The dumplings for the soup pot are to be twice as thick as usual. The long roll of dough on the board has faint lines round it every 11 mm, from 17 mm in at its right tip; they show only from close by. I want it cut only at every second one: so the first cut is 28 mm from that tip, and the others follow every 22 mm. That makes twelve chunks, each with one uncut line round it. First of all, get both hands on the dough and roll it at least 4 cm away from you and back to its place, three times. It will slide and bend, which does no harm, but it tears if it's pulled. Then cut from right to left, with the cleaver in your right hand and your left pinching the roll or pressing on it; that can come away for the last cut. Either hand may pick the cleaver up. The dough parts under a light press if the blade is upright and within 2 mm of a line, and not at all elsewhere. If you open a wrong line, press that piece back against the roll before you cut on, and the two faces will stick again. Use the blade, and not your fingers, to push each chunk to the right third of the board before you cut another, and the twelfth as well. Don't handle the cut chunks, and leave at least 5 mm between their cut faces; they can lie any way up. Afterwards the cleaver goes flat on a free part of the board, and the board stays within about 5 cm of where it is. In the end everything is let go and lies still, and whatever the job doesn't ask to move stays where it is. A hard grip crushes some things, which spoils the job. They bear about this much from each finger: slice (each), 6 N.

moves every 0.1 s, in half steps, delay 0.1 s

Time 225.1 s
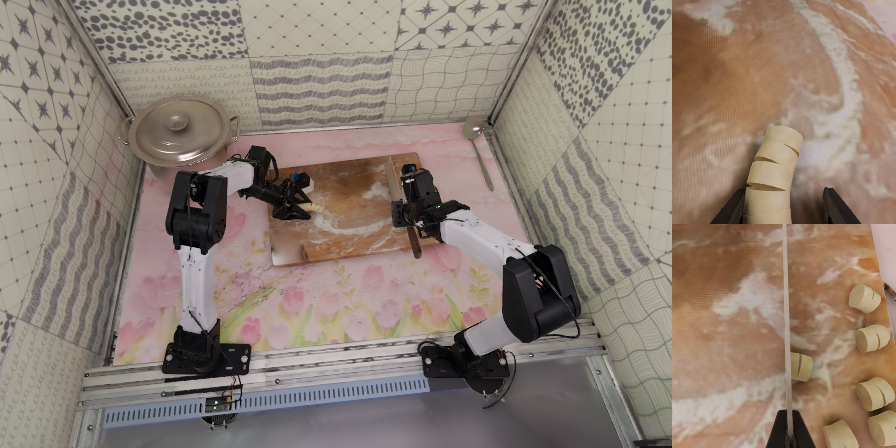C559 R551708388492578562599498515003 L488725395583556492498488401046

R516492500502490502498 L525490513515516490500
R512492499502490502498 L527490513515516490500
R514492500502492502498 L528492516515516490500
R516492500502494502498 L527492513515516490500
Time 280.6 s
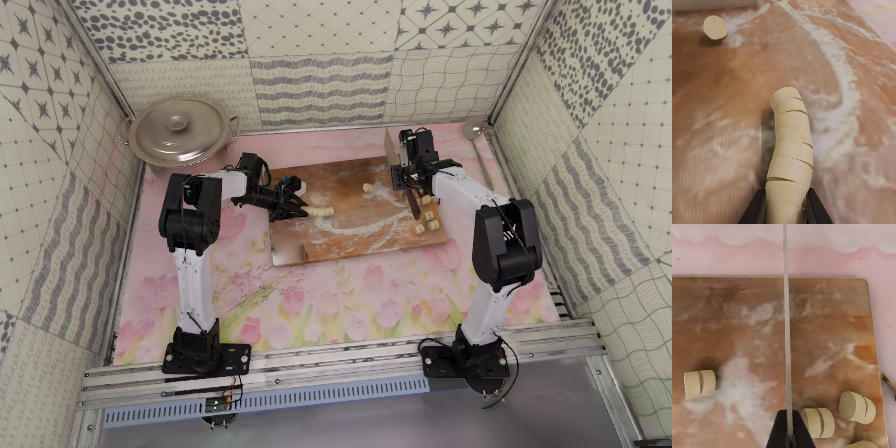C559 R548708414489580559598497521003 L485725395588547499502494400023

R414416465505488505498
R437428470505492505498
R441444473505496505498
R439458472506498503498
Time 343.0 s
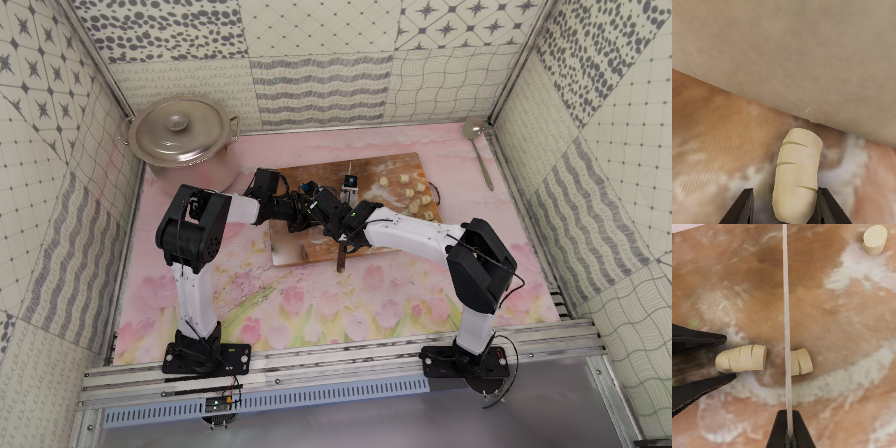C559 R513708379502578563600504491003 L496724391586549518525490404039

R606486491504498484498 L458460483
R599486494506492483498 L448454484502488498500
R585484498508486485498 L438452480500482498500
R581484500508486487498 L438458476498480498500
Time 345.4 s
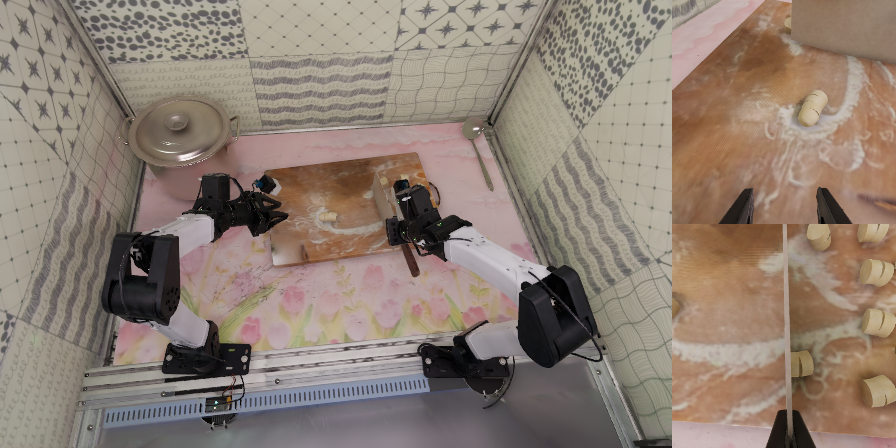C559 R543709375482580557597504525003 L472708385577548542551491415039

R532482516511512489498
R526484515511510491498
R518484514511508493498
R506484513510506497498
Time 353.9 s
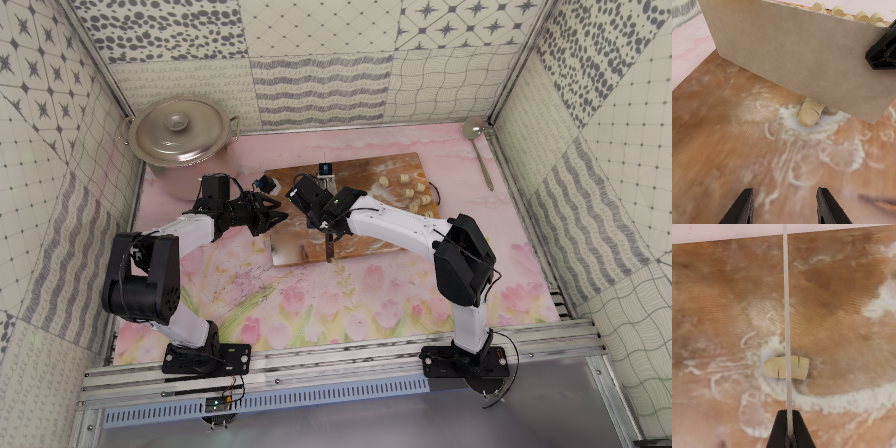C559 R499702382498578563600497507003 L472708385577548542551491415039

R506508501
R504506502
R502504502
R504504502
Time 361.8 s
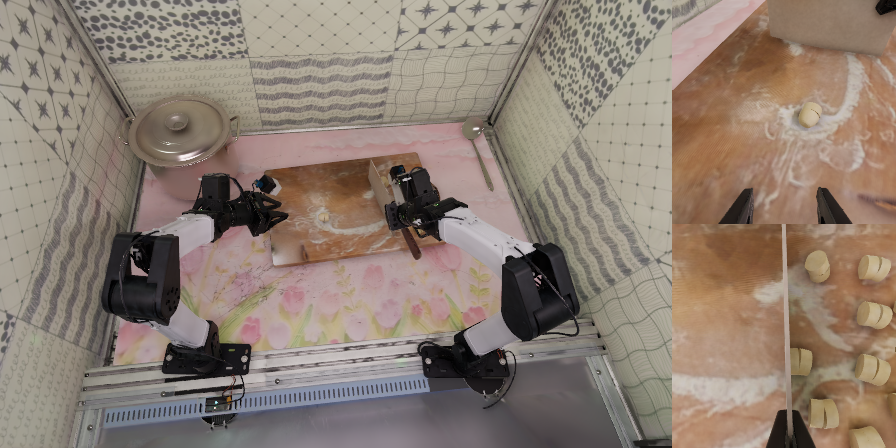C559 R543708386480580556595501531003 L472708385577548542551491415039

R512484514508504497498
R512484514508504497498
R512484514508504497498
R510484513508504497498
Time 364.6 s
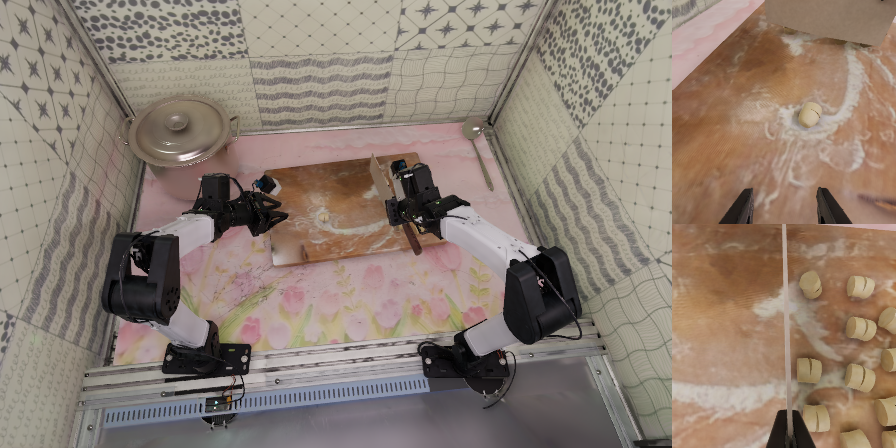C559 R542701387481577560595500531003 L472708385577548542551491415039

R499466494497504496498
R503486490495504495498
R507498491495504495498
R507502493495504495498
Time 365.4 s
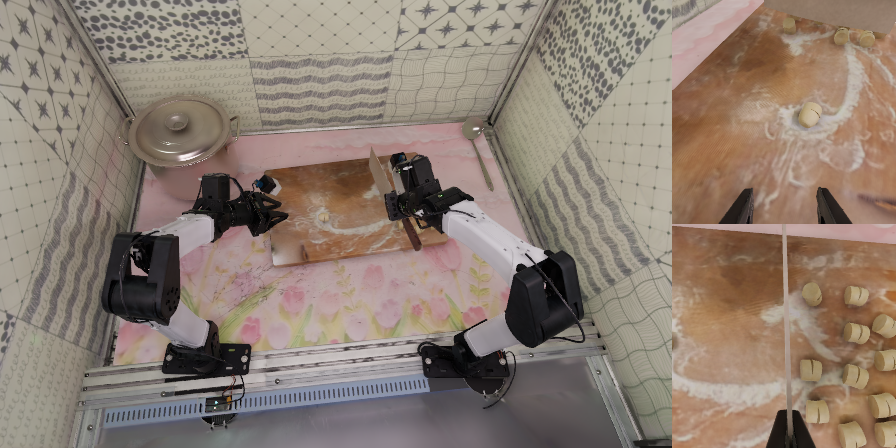C559 R541697387482578560595499530003 L472708385577548542551491415039

hold
hold
hold
hold
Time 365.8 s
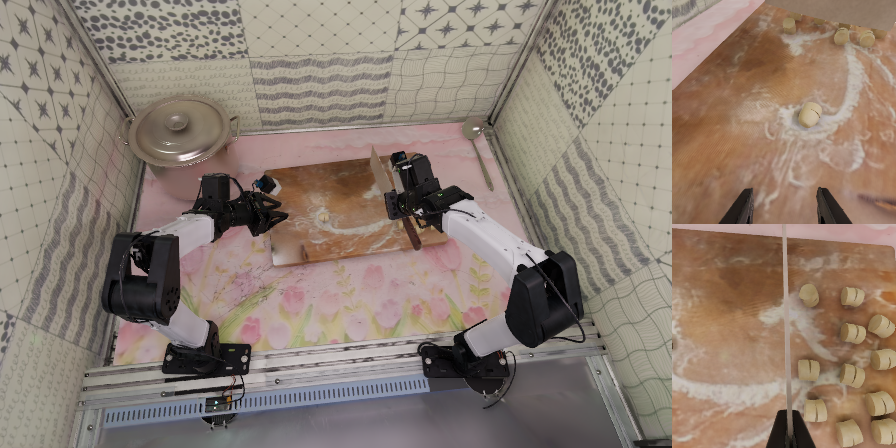C559 R542697387483578560596499529003 L472708385577548542551491415039

hold
hold
R484496498
R470490496
R445484491
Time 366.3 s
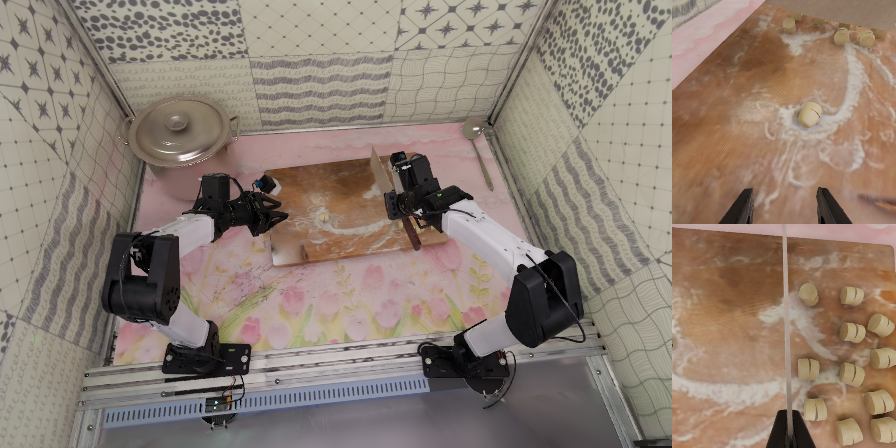C559 R540695386483578560596498529003 L472708385577548542551491415039

R429484489
R441496491
R441508491494506497498
R443514491495508495498
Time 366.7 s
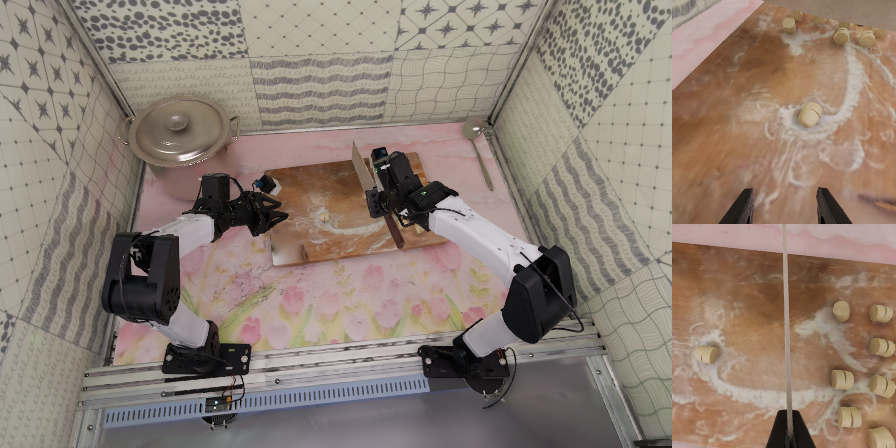C559 R527690384479576561595500532003 L472708385577548542551491415039

R439514490495508495498
R431516492495506495498
R430516493497508496498
R436518496497508494498
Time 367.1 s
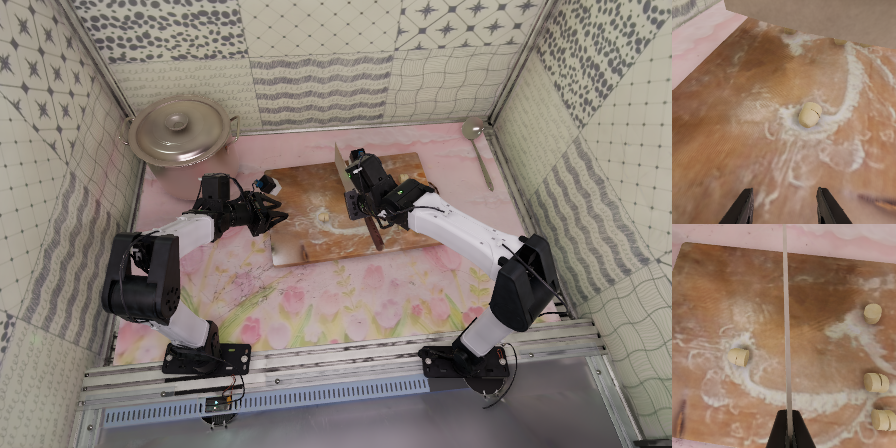C559 R514689382479577561595500532003 L472708385577548542551491415039

R434524494497508494498
R434526494497508494498
R450526496499508494498
R458532497499508494498
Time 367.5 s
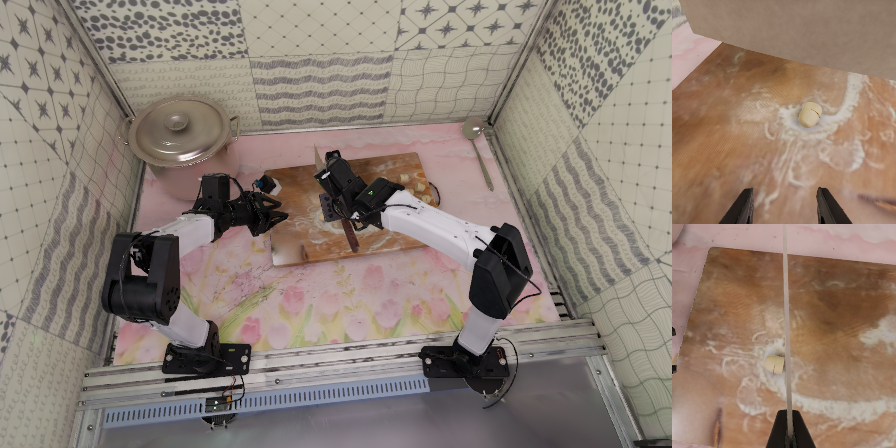C559 R500690381479577560595500533003 L472708385577548542551491415039

R470534500497508492498
R475532503499508492498
R479536504499506492498
R488538501499506492498
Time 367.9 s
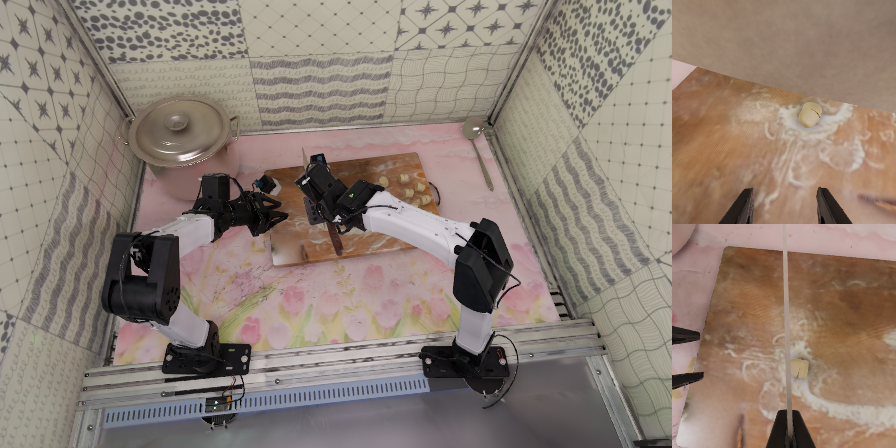C559 R494693380480577560595500531003 L472708385577548542551491415039

R492538503499506492498
R497532506501504494498
R501530508501504494498
R501530508501504494498
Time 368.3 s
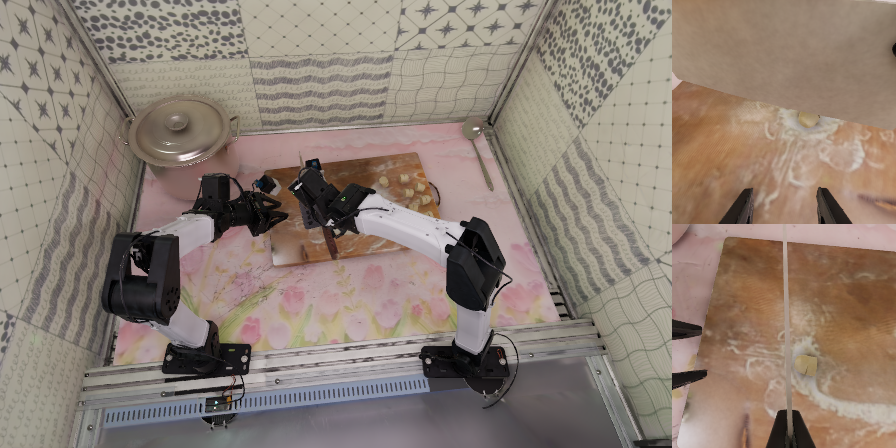C559 R493695379481578560595500531003 L472708385577548542551491415039

R501536506501504494498
R503538506501504494498
R503540504501504494498
R506544503501502492498
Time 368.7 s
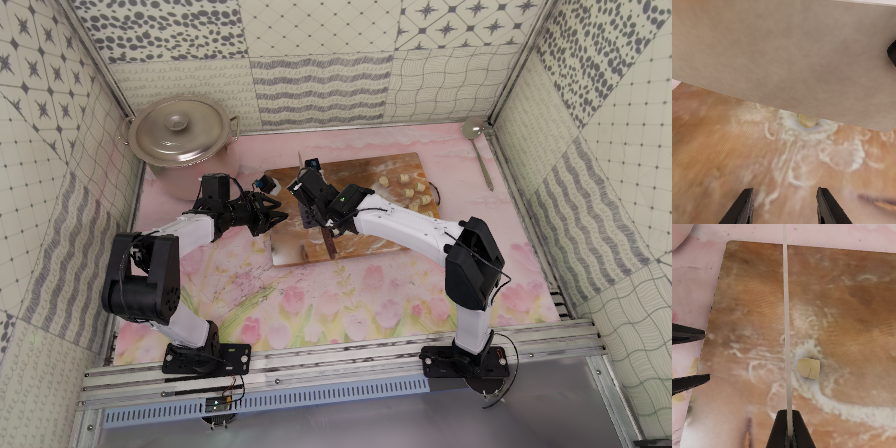C559 R492695380480577561595501530003 L472708385577548542551491415039

R508546501499502490498
R510544501499502490498
R510538503499502490498
R510538501499502490498
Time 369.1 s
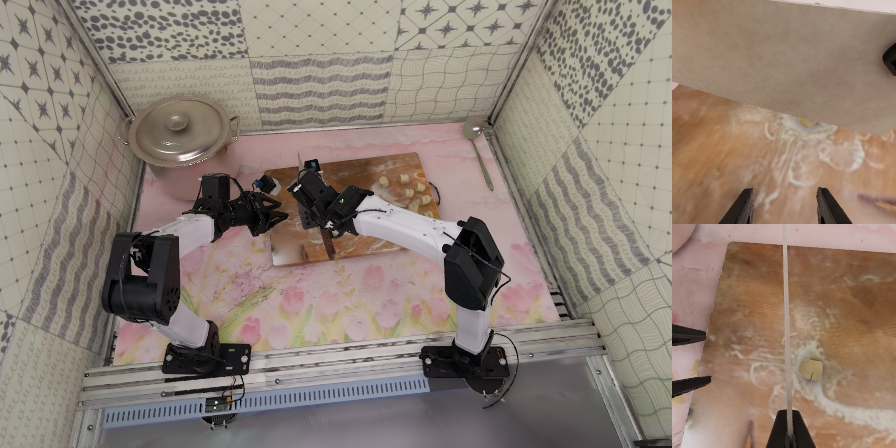C559 R491696380480577561595501530003 L472708385577548542551491415039

R510538501497502490498
R510538501497502490498
R510536501497502492498
R510526499499502494498
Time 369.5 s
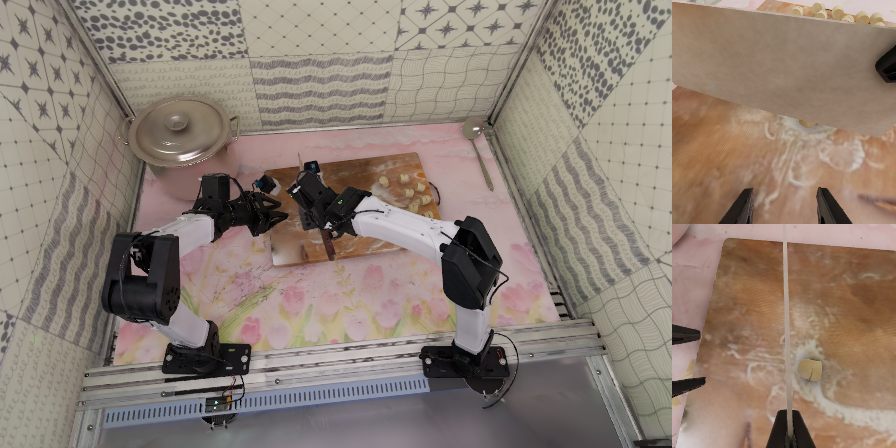C559 R492700380482578560595498530003 L472708385577548542551491415039

R506508501
R501496504
R498492504
R500494502
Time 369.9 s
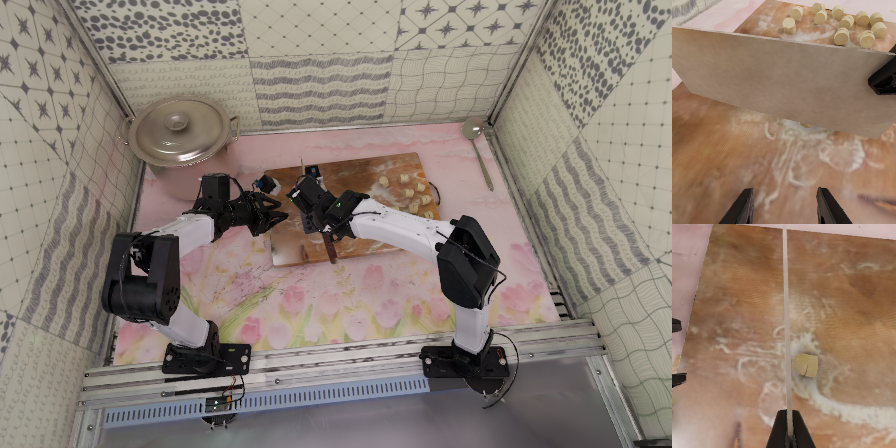C559 R493701380484578560596497529003 L472708385577548542551491415039

R500494502
R500496500
R500494500
R500496500
R500496500
R500496500
R500496500
R500504500
R498512500
R498520500
R500526500
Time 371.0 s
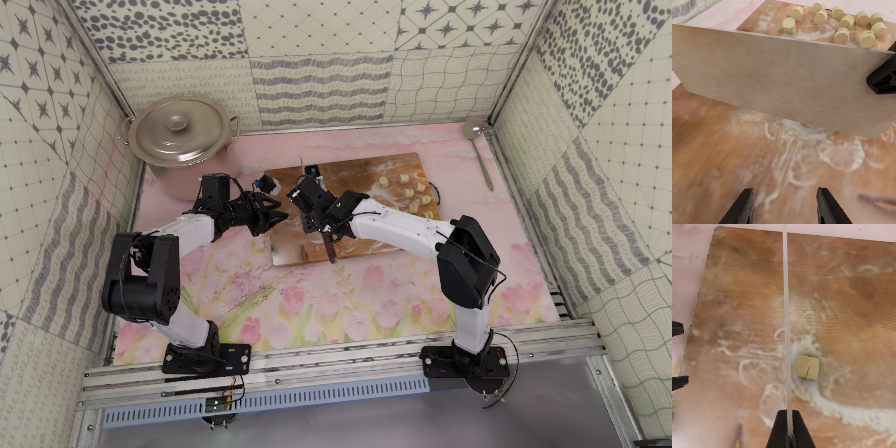C559 R492701380483577561596498529003 L472708385577548542551491415039

R500530498
R500530498
R500530498
R500532498
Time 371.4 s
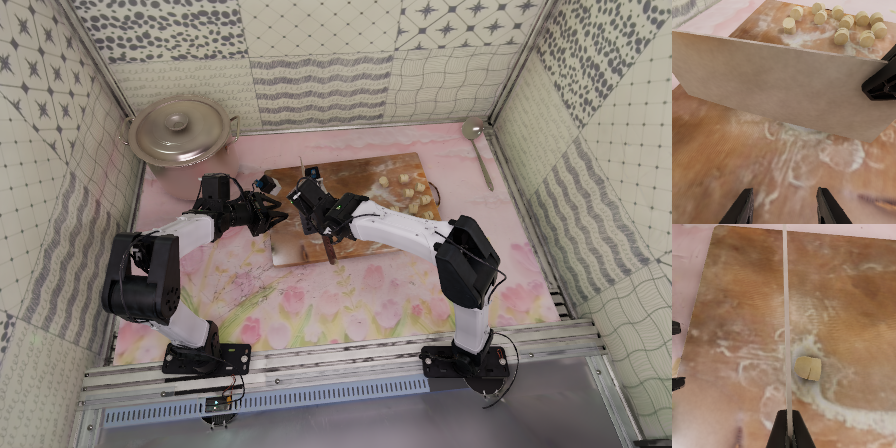C559 R492703380483577561596498529003 L472708385577548542551491415039

R502532498
R502530498
R502528498
R502526498
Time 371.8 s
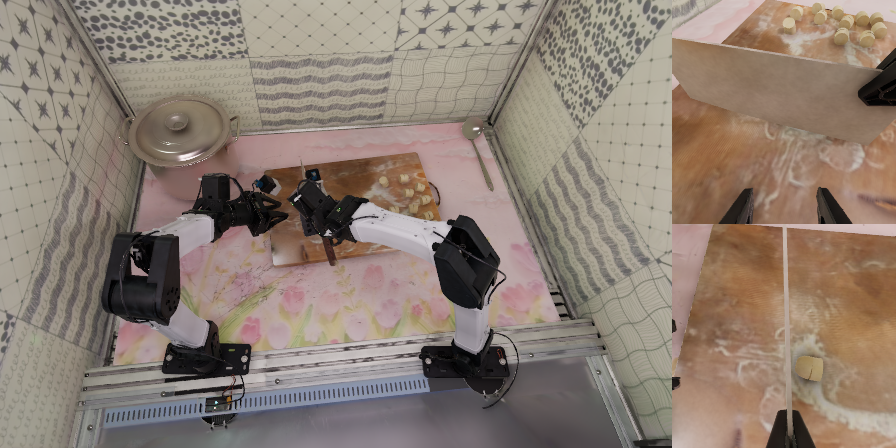C559 R492705380483577561596498529003 L472708385577548542551491415039

R502524498
R502522498
R504522499
R504520499
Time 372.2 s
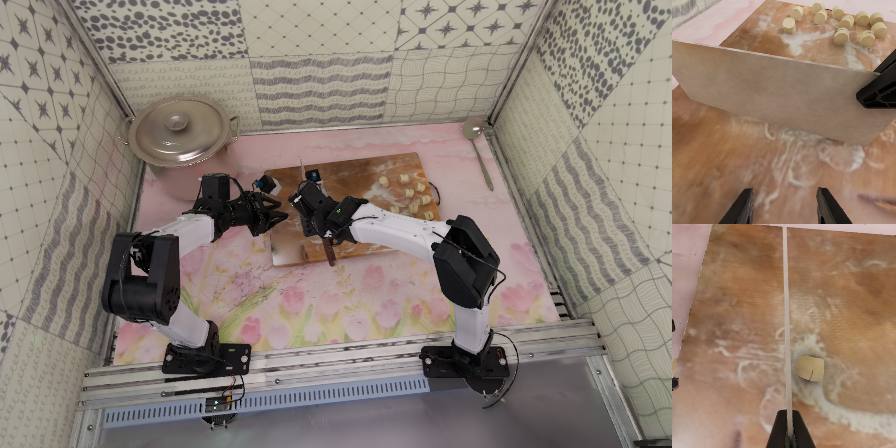C559 R492706380483577561596498529003 L472708385577548542551491415039

R502514498
R502504500
hold
hold
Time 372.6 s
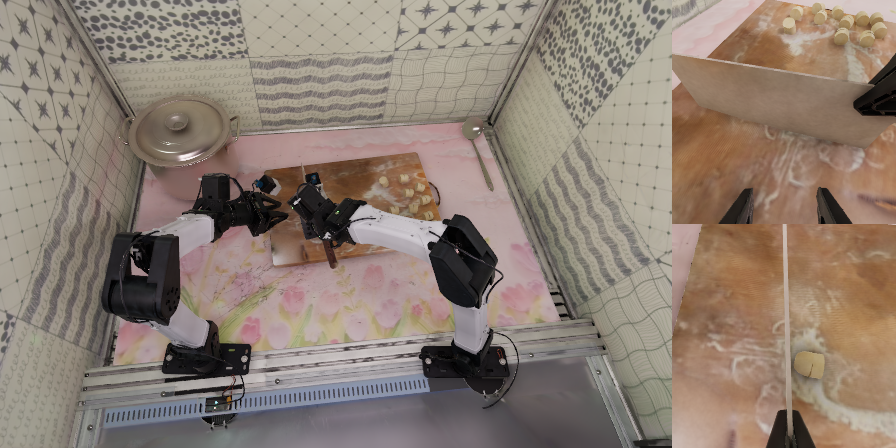C559 R493708380484578561596497529003 L472708385577548542551491415039

R504498500
R508500501
R512498501
R516496502
R522496505500494500498
R530496506498490500498
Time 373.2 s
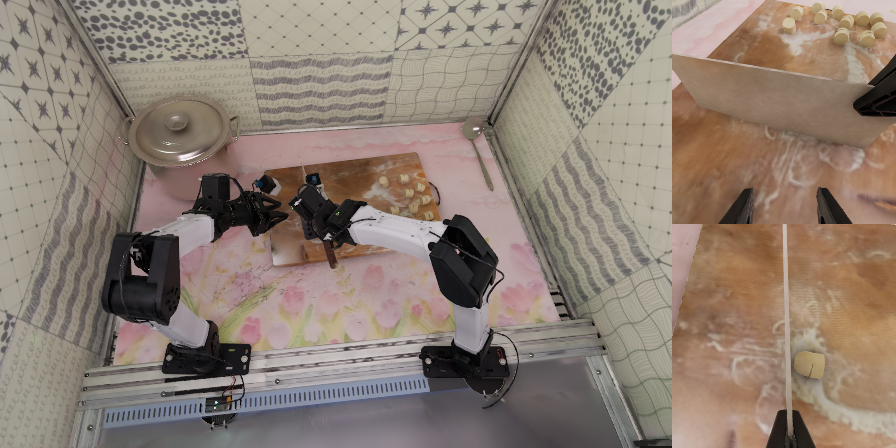C559 R493708380483577561595498530003 L472708385577548542551491415039

R551496514498484498498
R568496518499480496498
R584496522499480494498
R594496526499482492498
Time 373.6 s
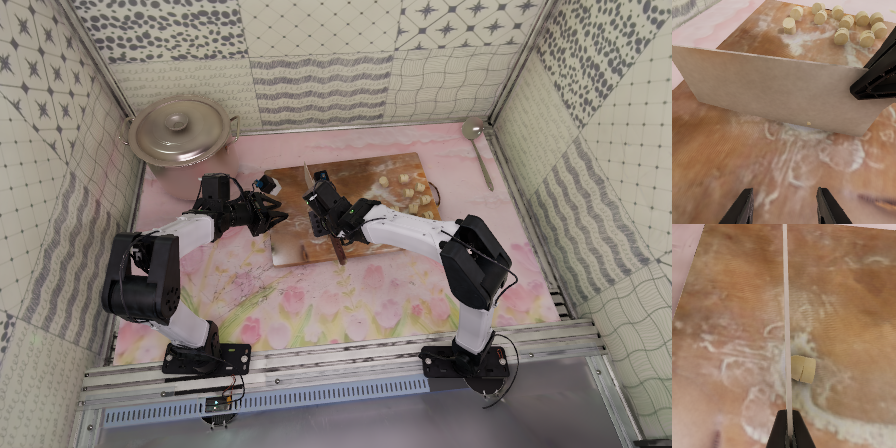C559 R499708383476577559593501537003 L472708385577548542551491415039

R599496528499488492498
R598496526499490492498
R594496524499492492498
R592494521499494494498
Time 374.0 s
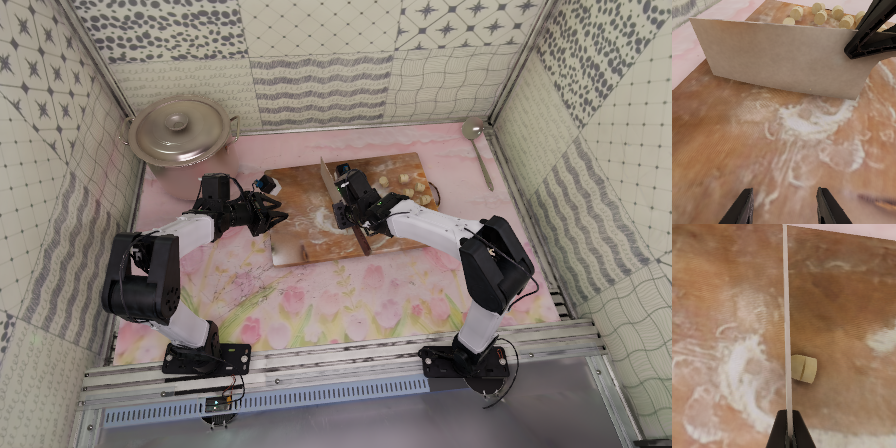C559 R513708389475577558592500539003 L472708385577548542551491415039

R592494521499498494498
R594494522
R588494519499506496498
R579494514499508496498
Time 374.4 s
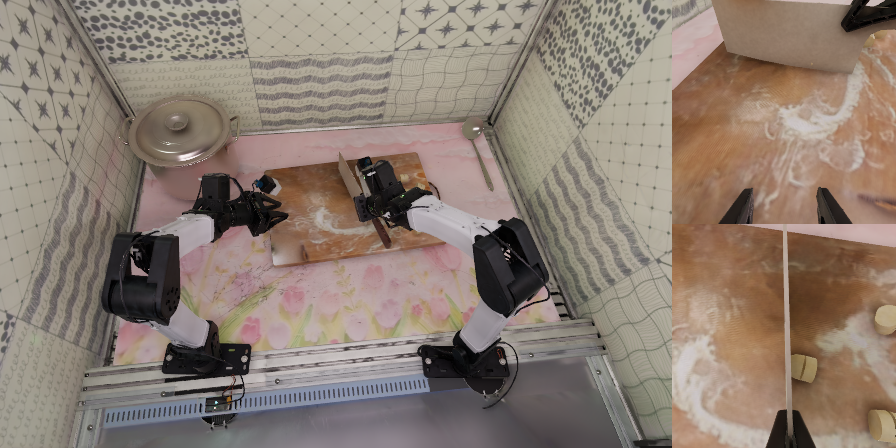C559 R526708394476577559593500537003 L472708385577548542551491415039

R560494507499508496498
R552494502499506496498
R548494502499506496498
R550494502499508496498
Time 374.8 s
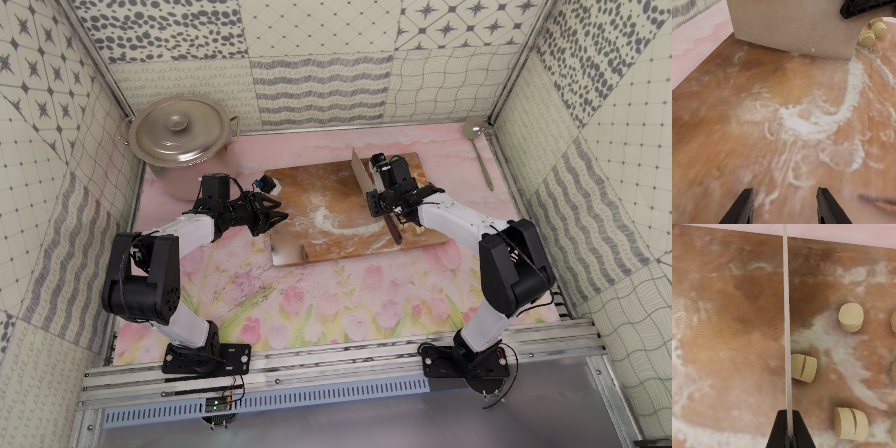C559 R532708396478577559594501534003 L472708385577548542551491415039

R548494502499508496498
R541494497499506496498
R539494497499504494498
R539494497499504494498
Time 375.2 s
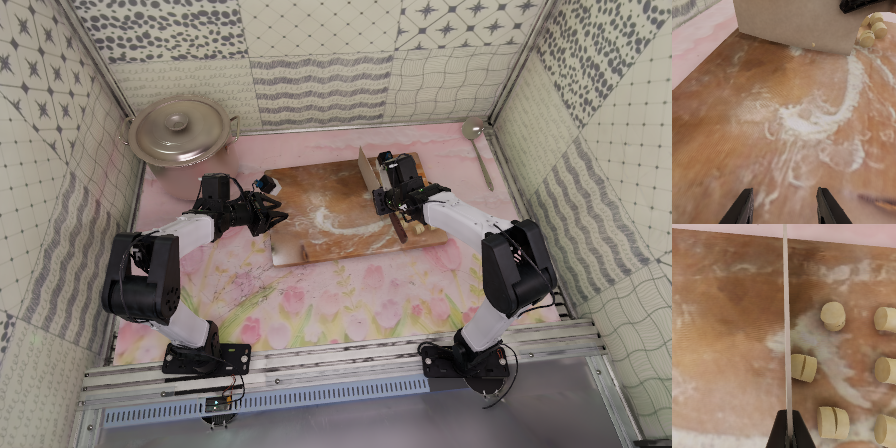C559 R536708397479577560595501532003 L472708385577548542551491415039

R539494497499504496498
R541494497
R539494497
R531494494
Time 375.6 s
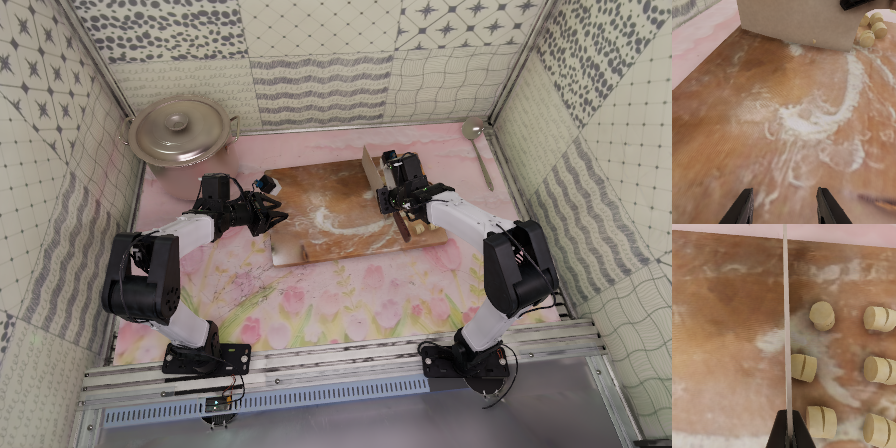C559 R539708398480577560595501531003 L472708385577548542551491415039

R523494493
R521494491
R519494490
R519494490
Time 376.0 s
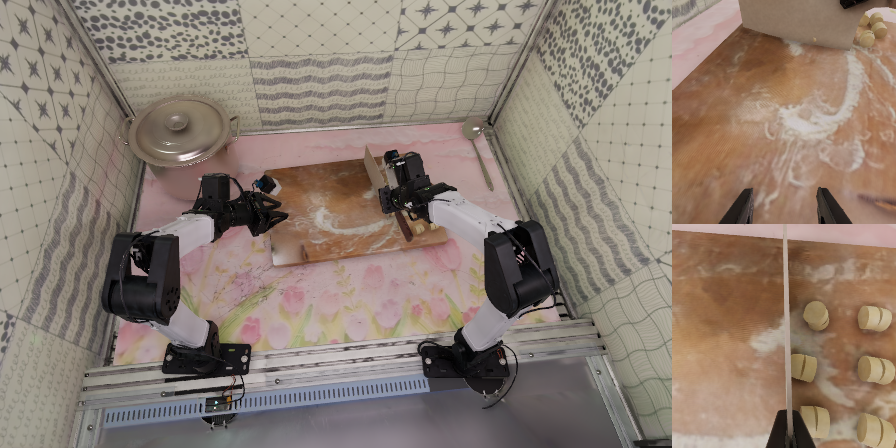C559 R540708398480578560595501531003 L472708385577548542551491415039

R517494492
R509494493
R499494496
R494494499
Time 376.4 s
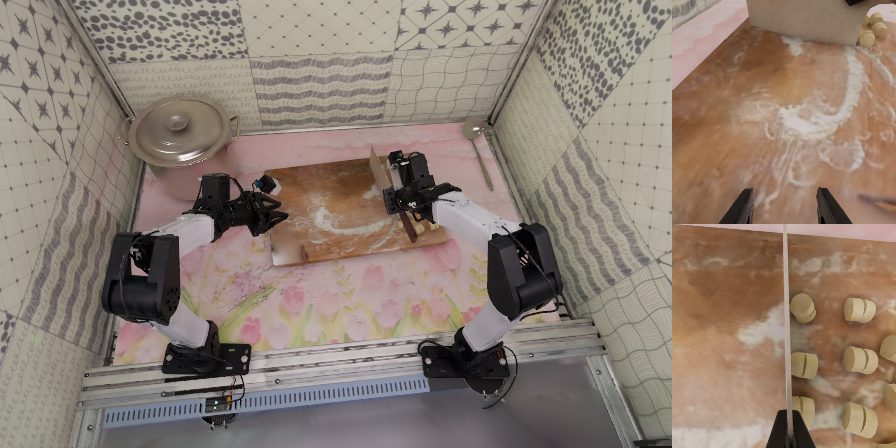C559 R543708397483579559596499530003 L472708385577548542551491415039

R492494501
R492494503
R492494503
R494494503
R494494503
R496494503
R496494503
R496494503
R490490503
R486484500
R468470496
R452454494
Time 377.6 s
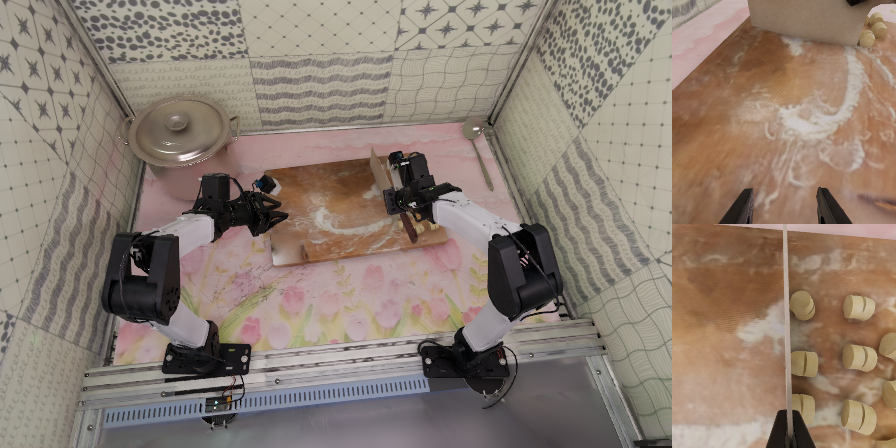C559 R542708397483579559595498530003 L472708385577548542551491415039

R433444492499496506498
R424438493497496512498
R426460493490492519498
R429486489481490526498
